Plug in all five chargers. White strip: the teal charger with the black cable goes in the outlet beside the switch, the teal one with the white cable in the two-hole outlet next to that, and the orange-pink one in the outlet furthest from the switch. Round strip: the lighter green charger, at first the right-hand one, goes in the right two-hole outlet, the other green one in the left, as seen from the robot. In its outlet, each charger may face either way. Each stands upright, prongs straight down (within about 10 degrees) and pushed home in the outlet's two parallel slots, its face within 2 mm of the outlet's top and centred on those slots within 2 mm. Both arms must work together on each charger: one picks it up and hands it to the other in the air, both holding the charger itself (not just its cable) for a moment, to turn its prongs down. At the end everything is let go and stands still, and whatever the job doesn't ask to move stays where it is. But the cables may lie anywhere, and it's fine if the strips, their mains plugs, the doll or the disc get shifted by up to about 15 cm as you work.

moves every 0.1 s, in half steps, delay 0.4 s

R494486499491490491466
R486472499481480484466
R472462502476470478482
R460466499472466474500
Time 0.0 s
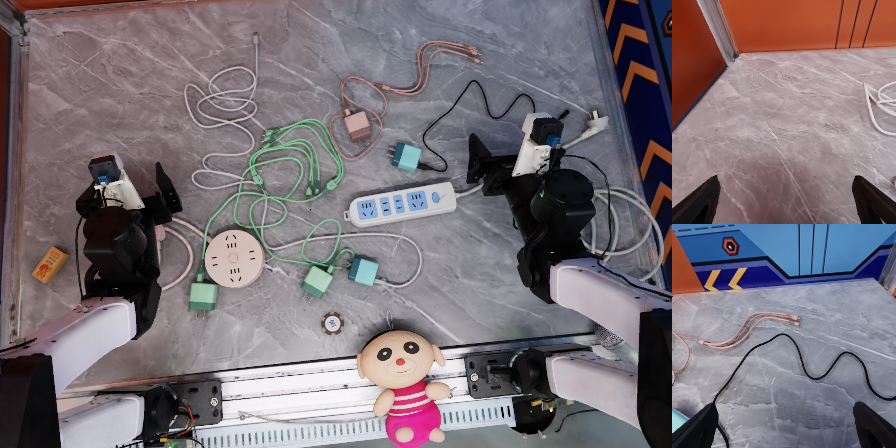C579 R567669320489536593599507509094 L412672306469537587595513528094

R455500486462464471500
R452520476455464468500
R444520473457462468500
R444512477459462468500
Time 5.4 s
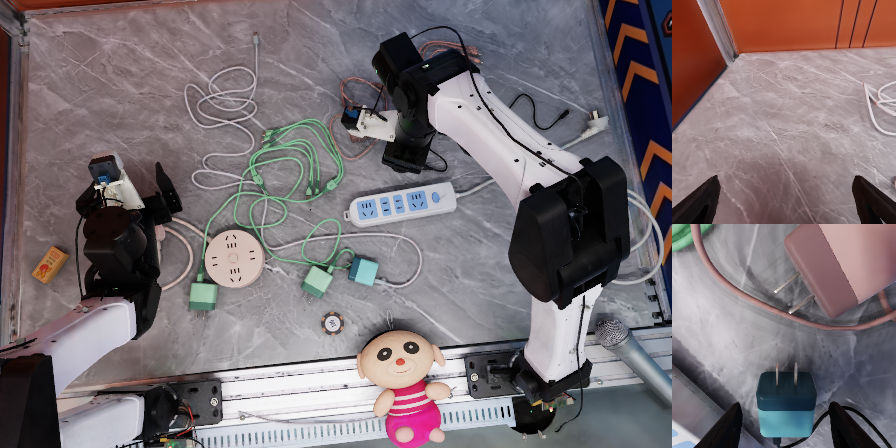C579 R529685318500600500531500595061 L412672306469537587595513528094

R502510498
R502510496
R502508496
R502504498
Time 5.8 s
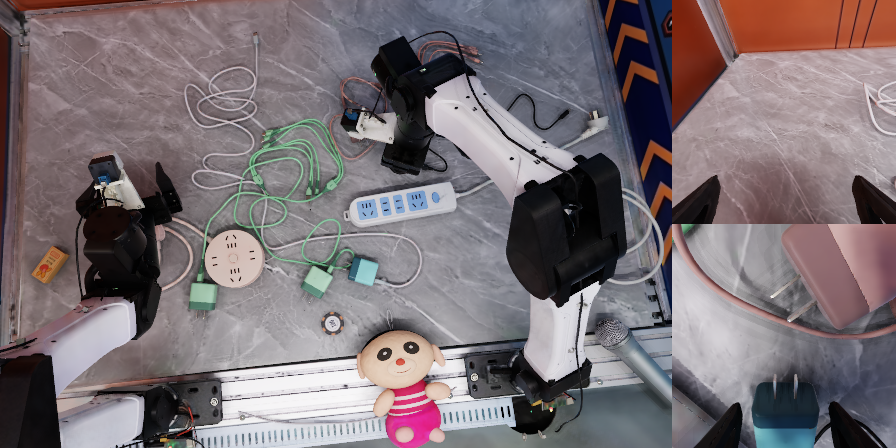C579 R529688318500600500531500595061 L412672306469537587595513528094

hold
hold
hold
R500500500500502500460
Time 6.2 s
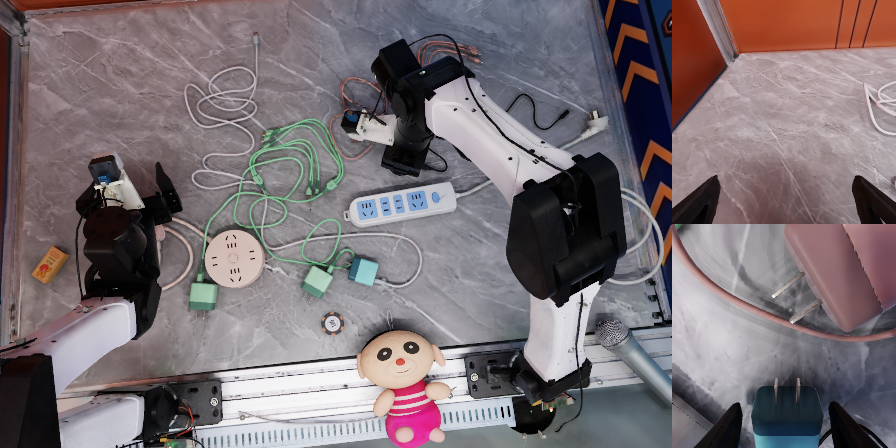C579 R529689318501600500531500595061 L412672306469537587595513528094

R500500500500502500460
R500500500500500500460
R500500498500500500462
R500500500500500500462
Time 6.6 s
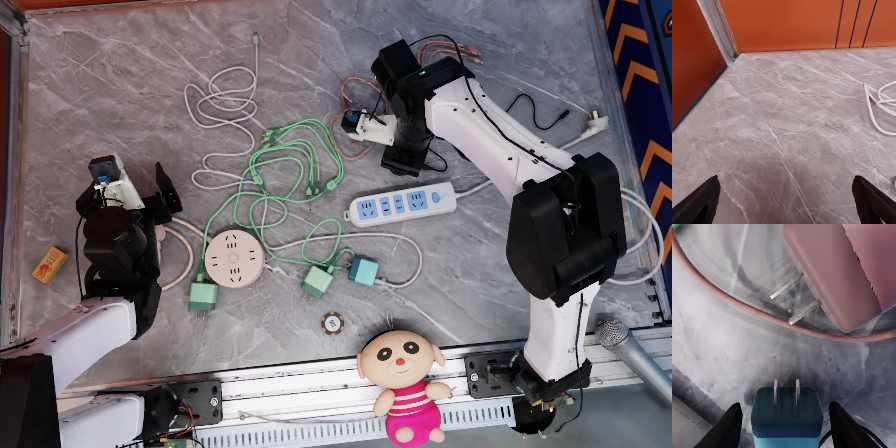C579 R529689318500600500532500595041 L412672306469538587595513528094

R500498500500500500462
R502470498 L520494496501504510500
R502438496 L543490492500510520500
R504410496 L557484487502514528500
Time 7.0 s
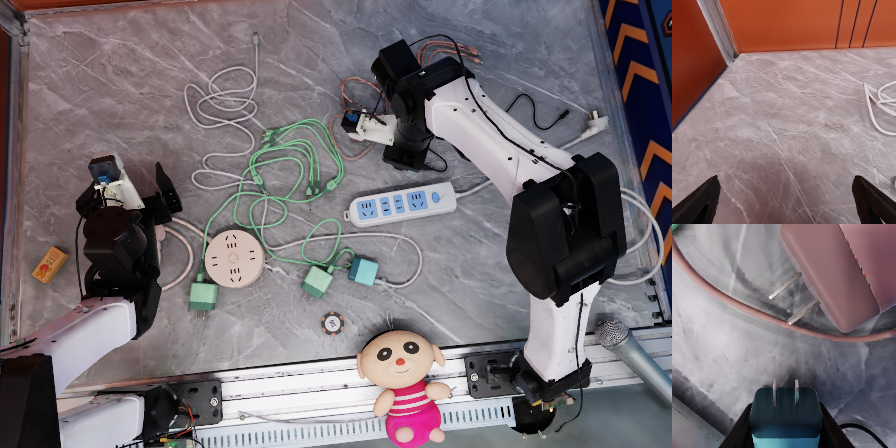C579 R529689318500600500532500595039 L412672306469538587595513528094

R502416500 L539480491504508522500
R500424500499514508490 L539468491508508529500
R503434494495526512490 L551460490511510535500
R500442496495526514490 L551462488509510531500
R500442498495532516490 L555462489511510535500
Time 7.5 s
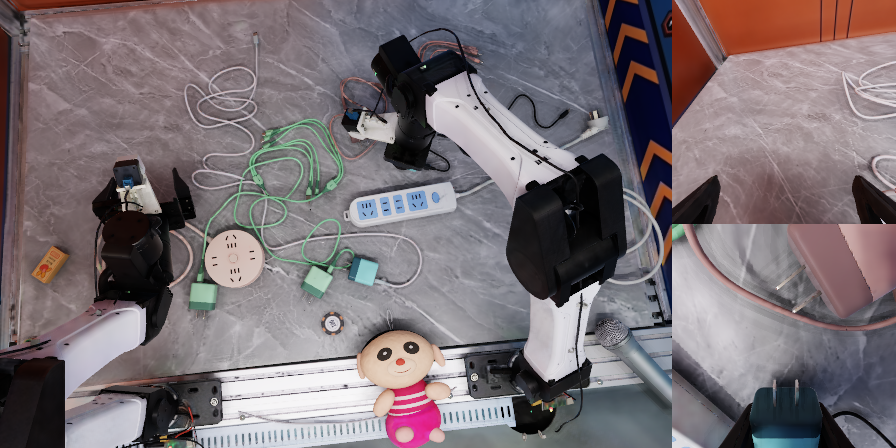C579 R529684317501600498532501595039 L420673304473538589596522519094

R498442496494538518490 L553458487511510539500
R494444497496532518490 L543464488509506533500
R494440497496534520490 L549466486509508535500
R494434499496538522490 L553464487509508537500
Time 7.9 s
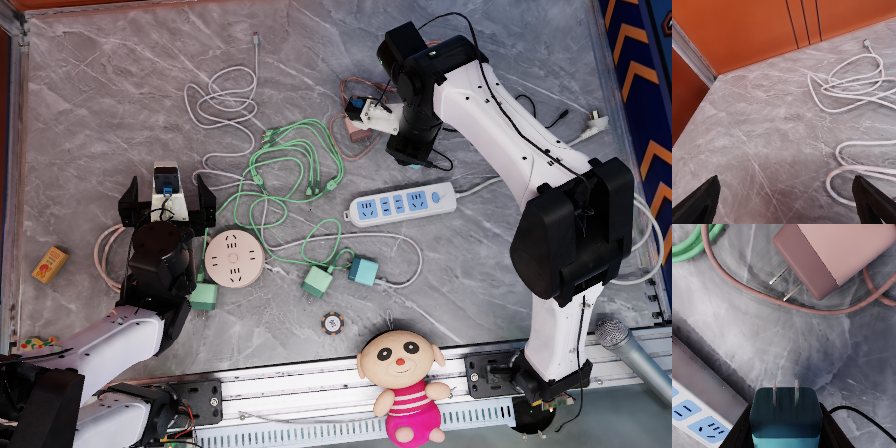C579 R530680317499600495541505591039 L429671302476533591593534512094

R492436501498532518490 L545468490509508533500
R494432501498536520490 L553468490509510535500
R494432497498538522490 L557468491509510537500
R494436497498532520490 L551472494507506531500
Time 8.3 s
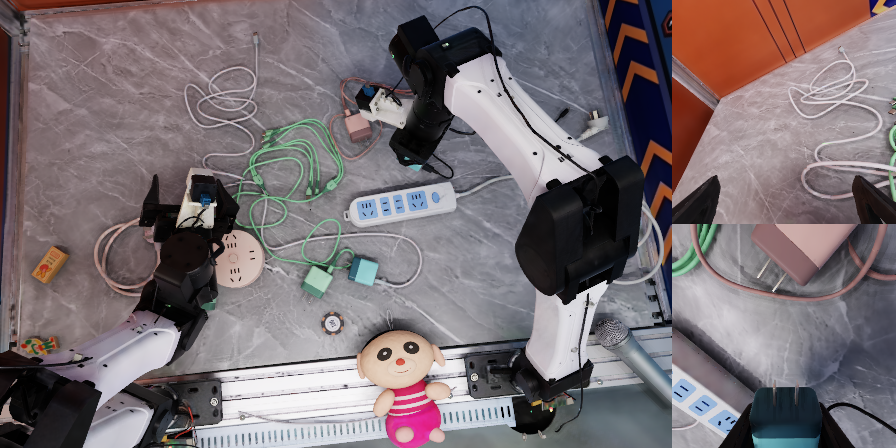C579 R531678315492599489557514581039 L440667300479527594586552504094

R496436496498534520490 L561468495507510533500
R497440492494538520490 L563466495509510537500
R497448490494532518490 L554470497507508531500
R499446490494534520490 L563472495507510533500
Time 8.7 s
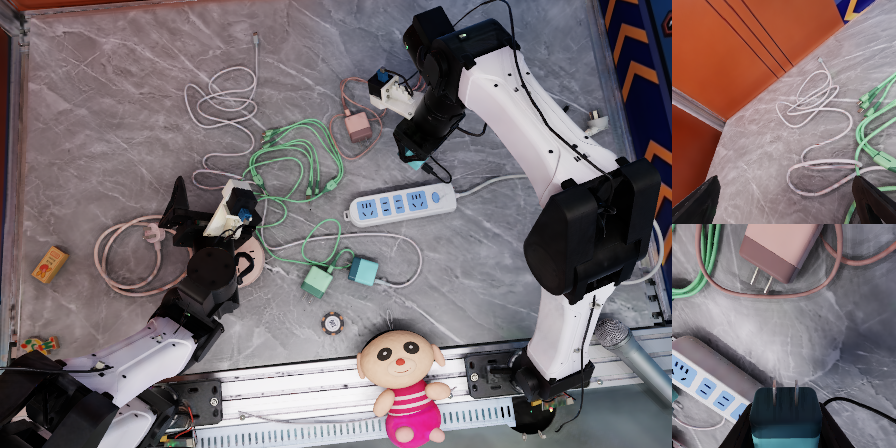C579 R531674316483598488569520569039 L451665297485522596575566496094

R501446488492538519490 L565470496507510535500
R499448490494532518490 L557474495507508531500
R499446492496534520490 L563474493505510533500
R499446490496536522490 L567476494505510537500
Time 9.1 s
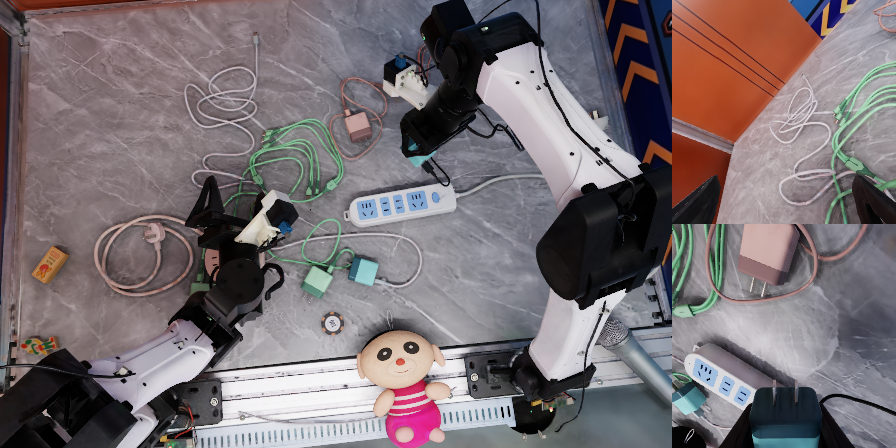C579 R532671316476596488577526558039 L460662296489518598564576493094

R499450492498532520490 L559478495505510531500
R500450496498534520490 L565484494503512534500
R500450498498538522490 L567486492503512540500
R498454498500532520490 L561486495503510534500
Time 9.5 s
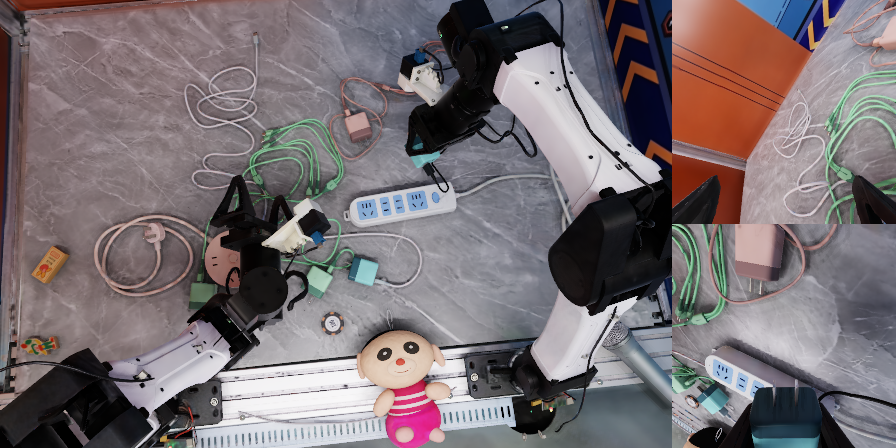C579 R533668314469594487584533542039 L470659295494515599550586490094

R502452498500534520490 L569486494503512536500
R502452498500536522490 L569488494503512540500
R500456498500530520490 L561490495501510534500
R496458504505520514490 L567490494501514538500
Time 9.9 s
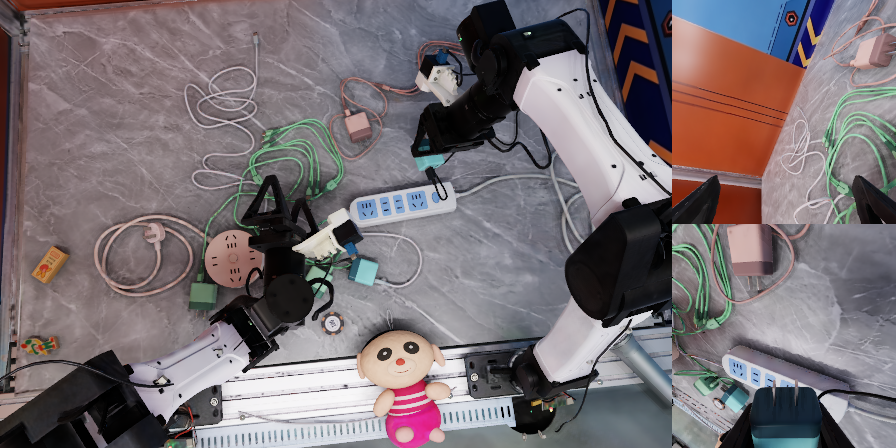C579 R535666312462592488588540524039 L481657293501512599534593488094

R489462509509510511490 L571492494500514542500
R489466507509504509490 L563496493501512536500
R492468505509502509490 L571498492501514538460
R492466503509500509490 L575500494500516542460
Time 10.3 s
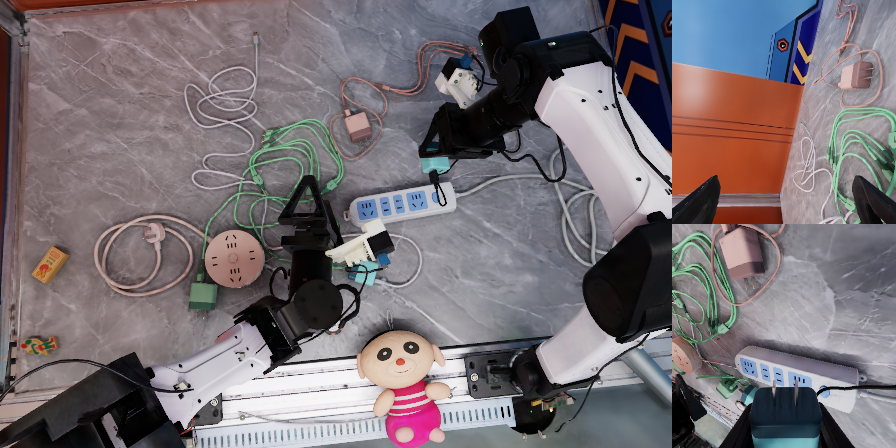C579 R537664310455589491589546506039 L493654292507512599516598487094

R492470503507500507490 L567498496501514536477
R494482501506500504490 L575498496501516538500
R498492502 L579502497501518540500
L570504498501516534500
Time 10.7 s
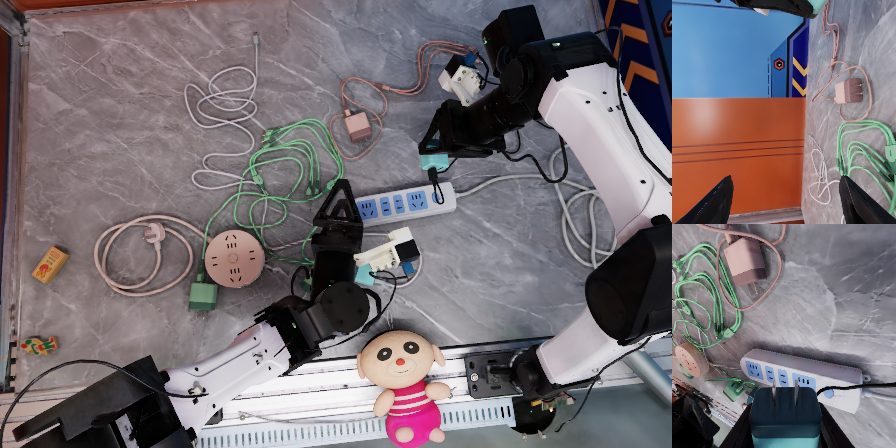C579 R536662311453588494588548505039 L504653291513513598497599488055

L572508498501518536500
L568510500501516536500
L570510502499516534500
L552508500500514526500
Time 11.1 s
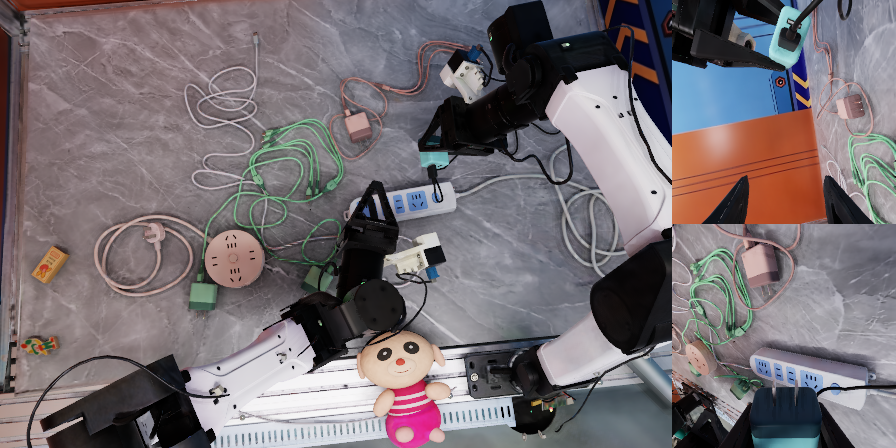C579 R536660311451587496587549506039 L513651291518514597482598489053

L542514504500512524500
L536518507500510522500
L535518511500510520500
L531514511499508516500
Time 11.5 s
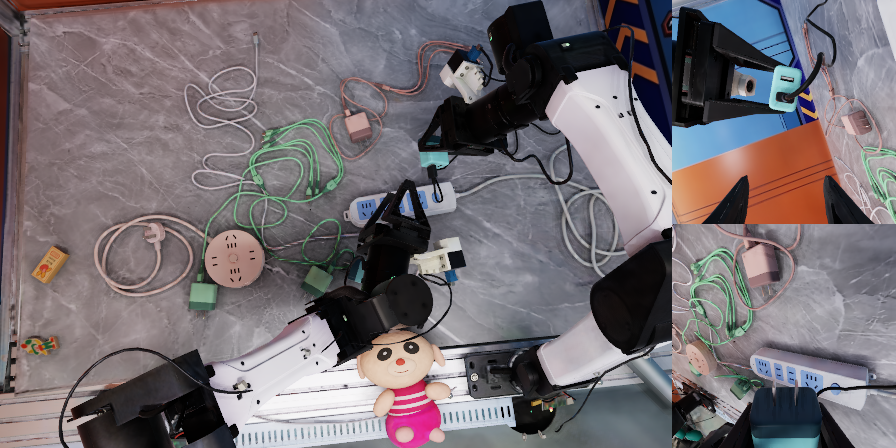C579 R536660311451587496587550506039 L523652292523517596466594492053

L527510510499508512500
L527508508499508510500
L523510510501506510500
L523512512501506510500
